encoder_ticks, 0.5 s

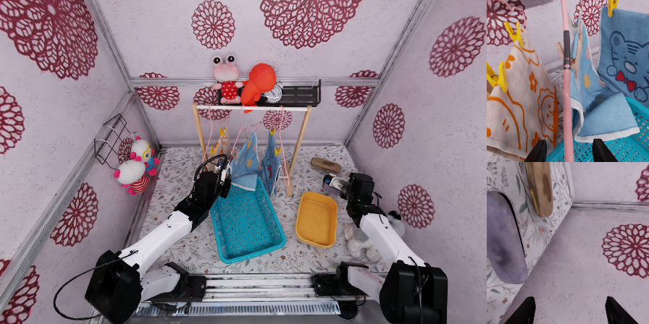R joints -8 65 37 -1 17 -78, 347 -398 199, 80 -40 -45, 39 -23 89, 61. L joints -30 68 44 2 -11 6, 354 138 243, 89 -29 -37, -37 -91 -17, 42. Camera -129 63 896, 64 0 -76, -1 -100 0
1962,2783,2465,2035,2243,1155,61,1712,2825,2549,2067,1924,2112,42

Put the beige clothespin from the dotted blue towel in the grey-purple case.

1962,2783,2465,2035,2243,1155,60,1712,2825,2550,2067,1922,2112,0
